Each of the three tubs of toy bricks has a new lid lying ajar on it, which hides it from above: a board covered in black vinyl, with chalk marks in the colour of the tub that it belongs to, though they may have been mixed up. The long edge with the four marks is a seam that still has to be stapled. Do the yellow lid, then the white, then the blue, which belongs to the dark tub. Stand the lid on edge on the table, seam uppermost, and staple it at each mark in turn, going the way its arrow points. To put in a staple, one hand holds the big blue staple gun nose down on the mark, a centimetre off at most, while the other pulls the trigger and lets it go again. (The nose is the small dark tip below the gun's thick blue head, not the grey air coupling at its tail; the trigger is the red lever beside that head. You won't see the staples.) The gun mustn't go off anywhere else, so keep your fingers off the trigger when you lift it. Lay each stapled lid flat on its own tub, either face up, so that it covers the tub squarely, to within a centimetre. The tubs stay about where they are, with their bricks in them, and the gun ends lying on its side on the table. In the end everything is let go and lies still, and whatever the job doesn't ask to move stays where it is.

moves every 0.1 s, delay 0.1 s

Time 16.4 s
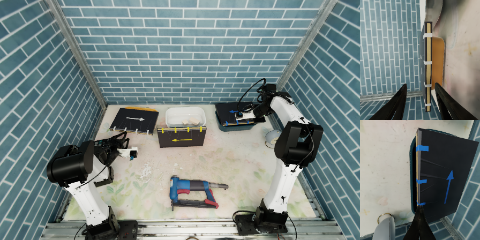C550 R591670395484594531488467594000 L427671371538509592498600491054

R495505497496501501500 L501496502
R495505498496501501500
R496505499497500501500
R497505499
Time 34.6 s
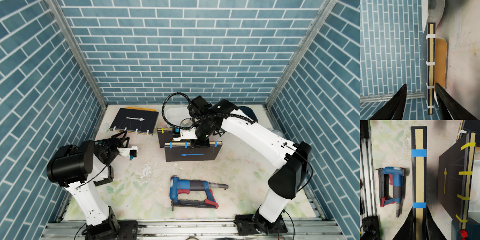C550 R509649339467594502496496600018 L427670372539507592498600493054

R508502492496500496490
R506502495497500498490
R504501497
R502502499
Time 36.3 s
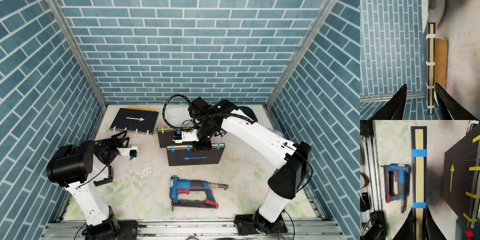C550 R511650336471596497496502600018 L427670372539507592498600493054

R485506518
R479501526
R476498530503500502490
R477499530503500502490
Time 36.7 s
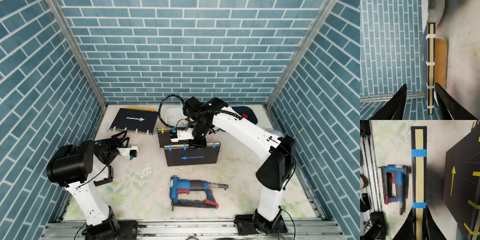C550 R507653341473596494496505600018 L427670372539507592498600493054

R482501526503499502490
R486502524503499501490
R493503520
R496501517503500501490
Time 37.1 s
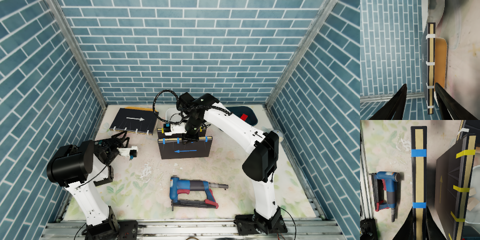C550 R500655349471596496496503600018 L427670372539507592498600493054

R499499512
R499497509
R498496507503499501490
R498496507503499501490
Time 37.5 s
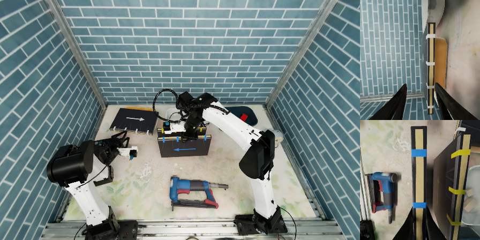C550 R500657352471596497496502600018 L427670372539507592498600493054

R498496507503499501490
R498495507503500501490
R498496507
R498496507
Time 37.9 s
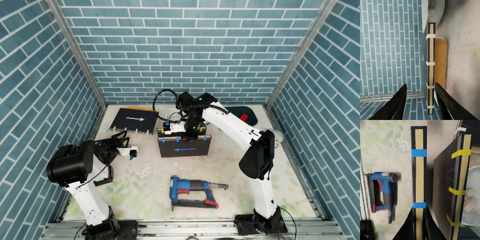C550 R500657352471596497496502600018 L427670372539507592498600493054

R499496506
R500497505
R500498504
R500499502
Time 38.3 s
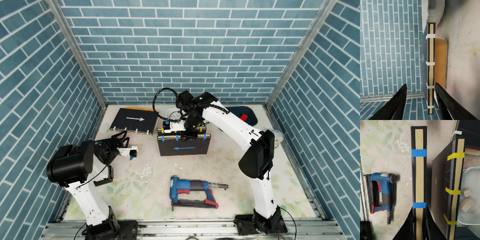C550 R499656353470595498496501600018 L427670372539507592498600493054

hold
hold
hold
R500502502 L500503503500499501500
R499504502501500500490 L500507506
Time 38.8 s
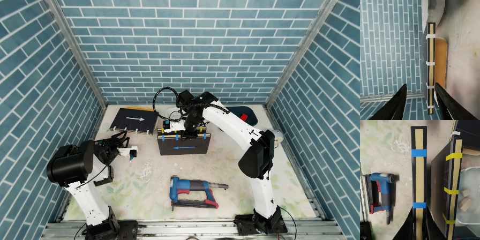C550 R499655353470595499496500600018 L427670372539507592498600493054

R498509502 L501516514499499501500
R497515502 L502522520498499501500
R498521501 L504518526
R500524498 L507512528502500501500
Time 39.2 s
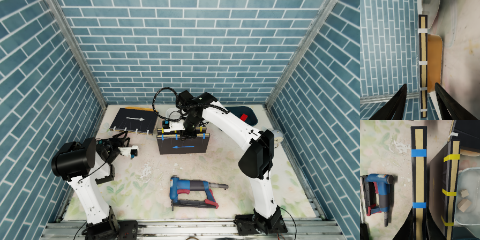C550 R498657354469595500496499600018 L426676376538510592498599490054

R504524495498500497490 L507504529504500500500
R506523493497500496490 L506502528504500500500
R508520493496500495490 L506498521504501500500
R511525492496501493490 L505497516503501499500
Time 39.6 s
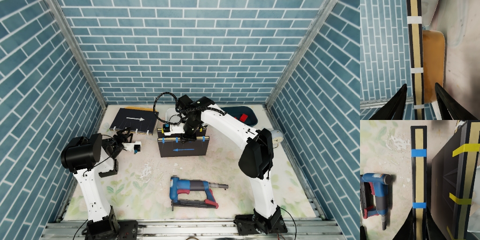C550 R499663354470595498496501600018 L428678385538508592497600493054

R510524492496501492527 L505499508
R510524492496501492527 L505501503
R510523492496501492522 L505502501499500498460
R512524488494501491500 L505502501499500498460
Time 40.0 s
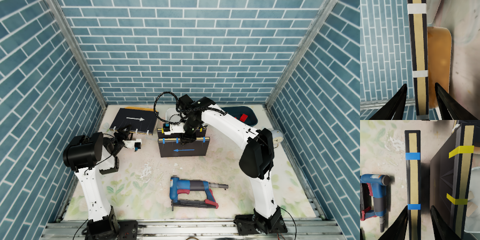C550 R498663356468595500496499600043 L428678388538506592496600495046

R518521485493500490500 L505502501499501499464
R524517484492500489500 L505502500499501499482
R532504484492499489500 L504502500499501499483
R540491485492499490500 L504502500499501500483
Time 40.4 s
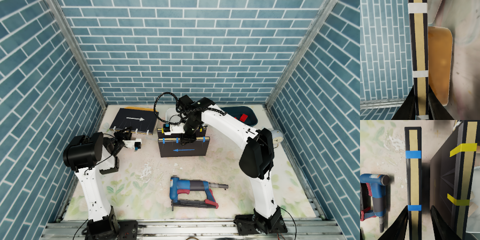C550 R499663355470595499496500600043 L428677388538506592497600495019

R545478487493500492500 L504481502506501501490
R547469491494500494500 L504460505512501502490
R542468488491505499500 L503420504522501504490
R537472484488508503500 L502380503532501506490
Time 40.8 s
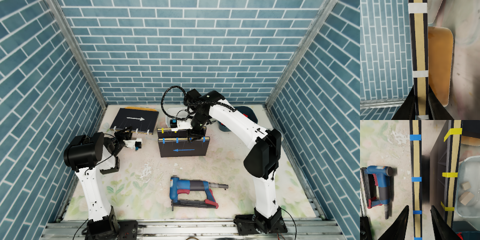C550 R508654356471596499498500600043 L428677388537506593497600495019

R531481476479517510500 L501356503534502507490
R526486471474525517500 L500340502537502509490
R523491467468531522500 L494334501536501510490
R520492467466534525500 L490334499534500512490
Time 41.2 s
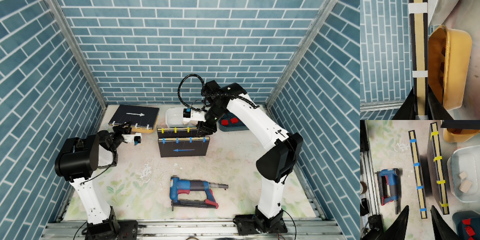C550 R518644353457590496514511598043 L429664390538508592499600492018

R515490471467536528538 L483352488526500514490
R513490474467537529538 L477372477518499516490
R512489475466537530521 L472391469512497517490
R512486479467537530500 L472402466508496518490
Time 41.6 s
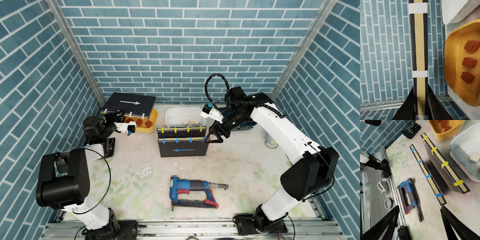C550 R526639346433574496541541582081 L426643388537512592495599489018

R513487481467536530500 L479406465506496518490
R514487483467535530500 L486405464506497519490
R514489485468533529500 L492405461506496519490
R514490487469532528500 L493405459505496520490
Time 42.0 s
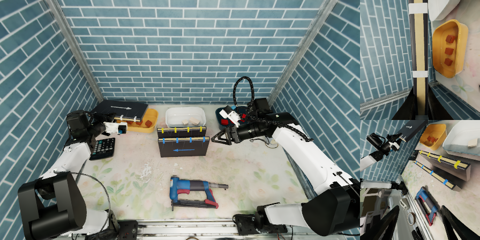C550 R532632340415552511550570550081 L419639378530536588489593465018

R514491489471529527500 L495412454501493519490
R514492490473528526500 L497420451497492519490
R514491492474527526500 L503436444491491518490
R515491492474527526500 L509450438485491516490
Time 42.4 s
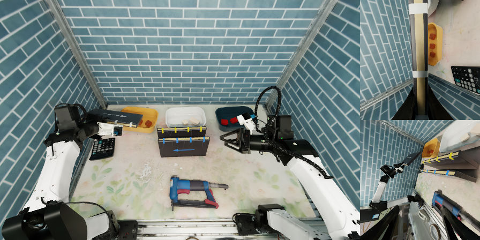C550 R538627335411533531540589520081 L417632363517561578483579442018

R517490493474528527500 L522466431479492512490
R520491493473529527500 L529478426474491509490
R522494494473530527500 L544485432475490501490
R523496495472531527500 L554490440476489495490
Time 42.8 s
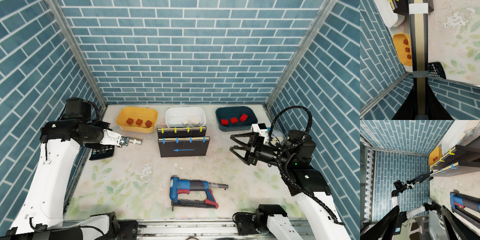C550 R543618328415516550518598499081 L428633342506588548477548415018

R519501499477525521500 L568490461482487487490
R515506503481519516500 L577492479485484481490
R511515510484513510500 L584489499490482478490
R508520513486509506500 L589486510493481476490
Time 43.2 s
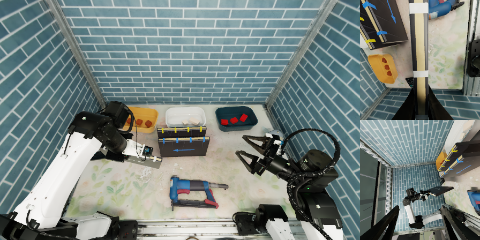C550 R547611322423506564497599487081 L451637327509598517481519404018

R506522513488506503500 L591485520496482476490
R504522512490504502500 L593486525497484476490
R504522511491504501500 L592489530499486477490
R504522511492504500500 L591492532501489478490
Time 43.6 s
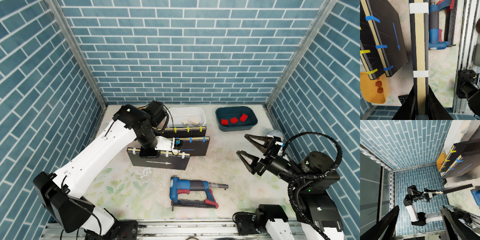C550 R548611323425505566492598484081 L478642330518598506494507400018

R503519510493503500500 L581493532503492480490
R502513507495502500500 L571492531504494481490
R501507504497501500500 L546495527504495485490
R500503502 L525499523503496489490
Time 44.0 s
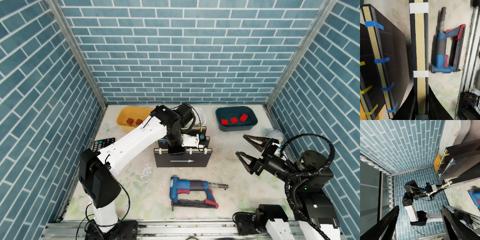C550 R549616325428509568491597478081 L500652337523597502501502400018

L508499515501497493490
L500500509500498496490
L498494507501498495490
L499487507502499494490
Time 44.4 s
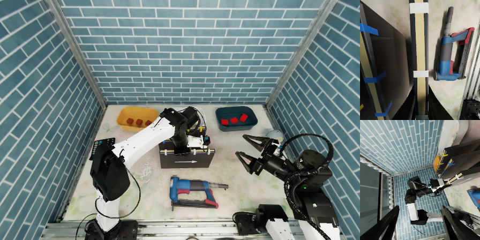C550 R549617326428510569491597477081 L503660339521598500503499400018

L501483507503499493490
L501483507503499493490
L501483507503499493490
L501483507503499493490
L501483506503499494490
L503483504503500494490
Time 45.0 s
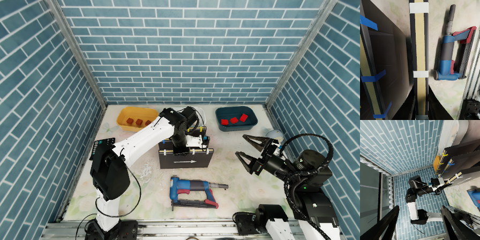C550 R549617326428510568491597477081 L502660341521598500504499400018

L505484501503501494490
L506484499503501494490
L505484499503501495490
L503486499503501496490
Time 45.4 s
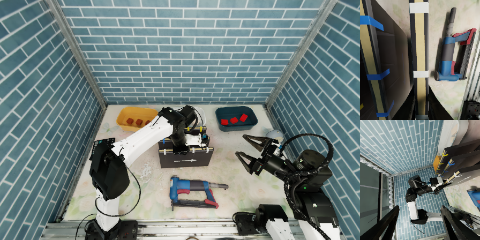C550 R549617326428510568491597477081 L503659341524597500505499400018

L502491500502501498490
L502496500
hold
hold
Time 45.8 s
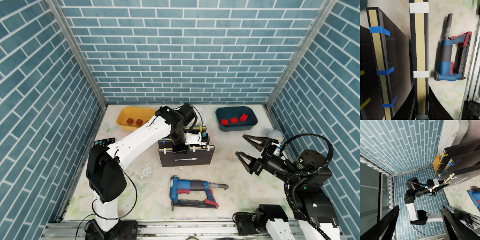C550 R549617326428510568491597477081 L503656341527596502504501400018

hold
hold
hold
L499503501
L499503501
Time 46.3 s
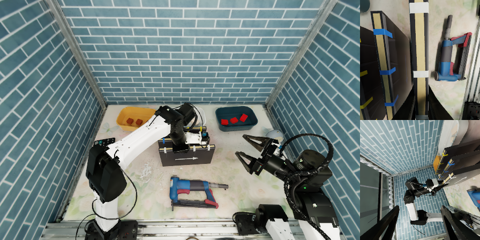C550 R549617326428510568491597477081 L503655341527596503504501400018

L499503500
L500503500
L500503501
L499503501
L500505502
L501508502
L502513503500500500490
L503519503
L502525503
L501529501
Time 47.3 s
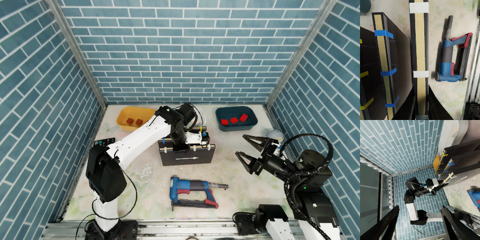C550 R549617326428510568491597477081 L504656342528596503504502400018

L497531498497499504490
L494531496496499506490
L491529495495499507490
L488532495495499509490
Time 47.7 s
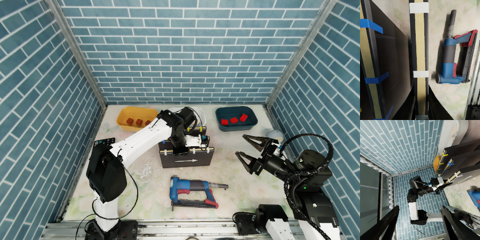C550 R549617326428510568491597477081 L503661341527596502504501400018

L488532494495499508527
L489532494495499508527
L488531493494499509523
L486530490493499510500
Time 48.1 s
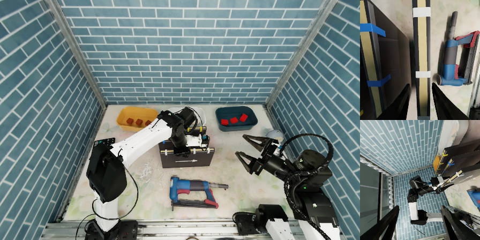C550 R549617326428510568491597477081 L504661342528596504504503400044

L481525487491499511500
L477519485490499512500
L474502485490499512500
L472486487491499511500
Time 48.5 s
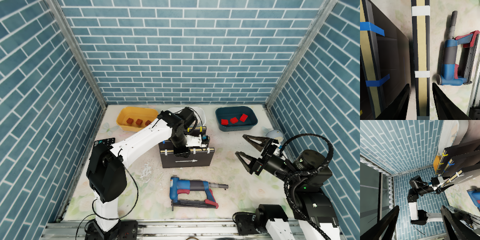C550 R549617326428510568491597477081 L504661341527596502504501400045

L477475487495498510500
L479475482497497511500
L494495463499497515528
L508509448502497517528
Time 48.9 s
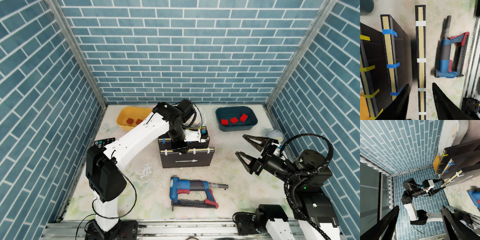C550 R549617326428510568491597477081 L502650341526597504505503400051

L522535441502499518516
L525558447501498519500
L521577466500496519500
L520587478500495519500
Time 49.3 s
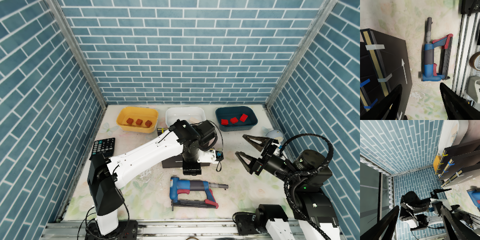C550 R549617326428510568491597477081 L513655320517598505497505400072

L512580487499496518500
L504567490499497517500
L495543494500497513500
L489528497500497511500
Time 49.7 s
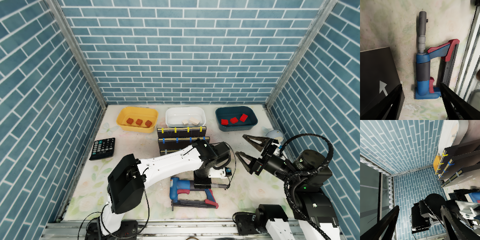C550 R549617326428510568491597477081 L521673315507600504497504400072

L485522499500497510500
L483522499500497511500
L483522498499498511500
L483522498499498511500
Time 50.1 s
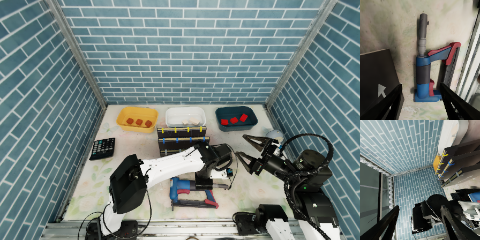C550 R549617326428510568491597477081 L522674315508600505499505400072

L483521497499499510500
L486516496499499508500
L491507497499500505500
L497501499
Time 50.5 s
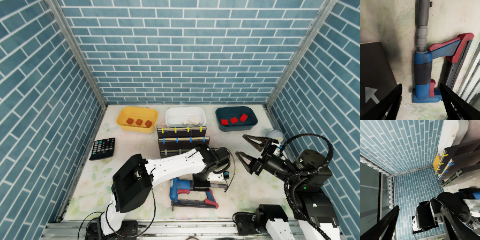C550 R549617326428510568491597477081 L518679315499600505500505400072

hold
hold
L502499499
L502499499
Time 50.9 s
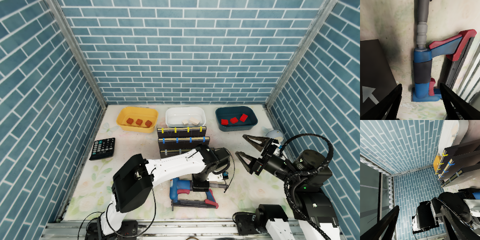C550 R549617326428510568491597477081 L517679315498600504500504400072

L502499500
L502498500
L502499501
L502498501
L502499501
hold
